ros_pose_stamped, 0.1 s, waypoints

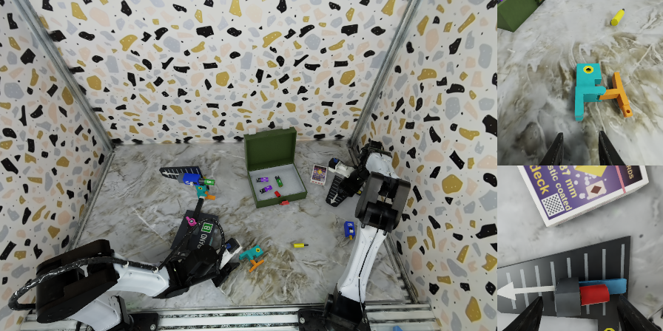R 468 -464 31, 22 16 -96, 74 -67 6, 73. L 177 -10 40, 43 -65 -63, -83 -55 0, 30. Camera -119 -55 884, 64 -2 -77, -3 -100 0
right_pose: {position: {x: 0.4683, y: -0.4644, z: 0.0312}, orientation: {x: -0.904, y: -0.405, z: -0.133, w: 0.028}}
right_gripper: {position: 0.0728}
left_pose: {position: {x: 0.1772, y: -0.0102, z: 0.0401}, orientation: {x: 0.795, y: -0.426, z: 0.381, w: 0.204}}
left_gripper: {position: 0.0302}

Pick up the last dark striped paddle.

right_pose: {position: {x: 0.4765, y: -0.4652, z: 0.0362}, orientation: {x: -0.901, y: -0.409, z: -0.142, w: -0.004}}
right_gripper: {position: 0.0717}
left_pose: {position: {x: 0.1777, y: -0.0104, z: 0.0398}, orientation: {x: 0.796, y: -0.428, z: 0.378, w: 0.200}}
left_gripper: {position: 0.0297}
